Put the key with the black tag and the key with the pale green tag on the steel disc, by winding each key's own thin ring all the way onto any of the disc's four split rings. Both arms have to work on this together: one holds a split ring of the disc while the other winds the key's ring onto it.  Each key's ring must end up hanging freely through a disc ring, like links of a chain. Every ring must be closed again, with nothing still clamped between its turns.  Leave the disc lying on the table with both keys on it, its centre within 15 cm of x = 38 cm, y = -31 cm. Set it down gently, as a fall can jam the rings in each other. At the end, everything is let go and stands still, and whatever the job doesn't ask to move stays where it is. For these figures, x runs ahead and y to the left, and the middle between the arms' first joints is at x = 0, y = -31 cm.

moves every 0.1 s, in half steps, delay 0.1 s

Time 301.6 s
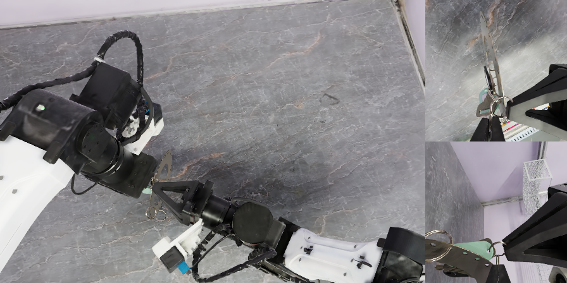C570 R478642282409504541505402521002 L473639284520598495589479460002

R502494502
R502494502
R502494502
R502494502
R502494500
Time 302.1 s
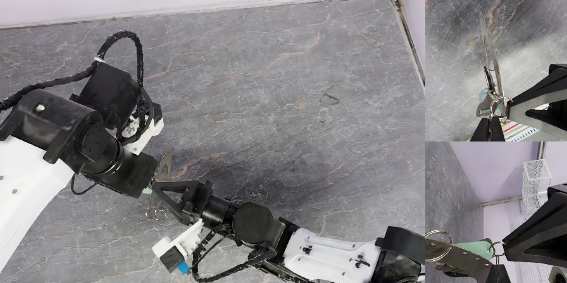C570 R478642282409503541506402521002 L473639284520598495589480460002

R502494500
R502496500
hold
hold
hold
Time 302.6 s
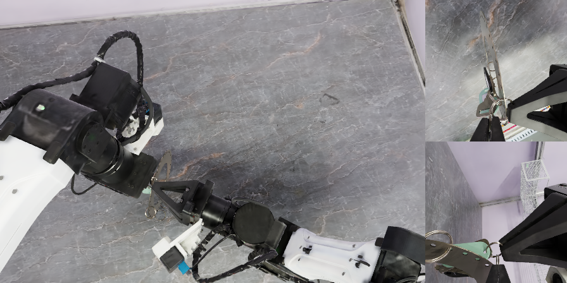C570 R478641282409502541507402520002 L472639284520598495589480460002

hold
R500502500
R498502500
R496502502
R496502504
R496500504
R496498502
R496496502
R496496504
R498496504
R496496504
R496496502
R496496502
R498496504
R498496504
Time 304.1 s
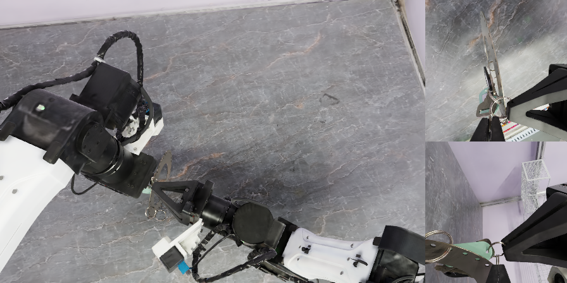C570 R478641282409502541507402520002 L472639284520598495589480460002

hold
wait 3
R498496502
R498496502
R498496502
R498496500
